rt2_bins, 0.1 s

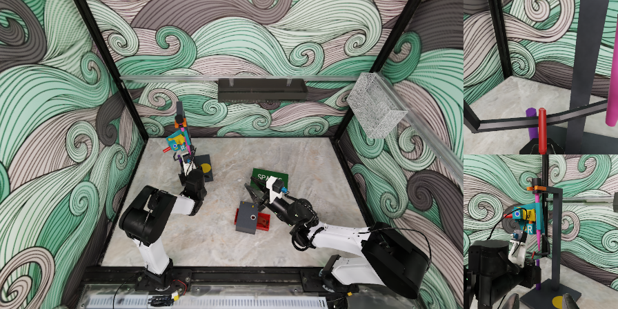R 256 -13 274, 60 76 25, 79 -62 0, 33. L 433 263 161, 89 45 -7, 45 -89 -3, 5. Camera -123 49 879, 64 1 -77, 0 -100 0

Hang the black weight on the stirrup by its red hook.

0 128 128 128 128 128 128 163 128 128 126 128 129 128 255
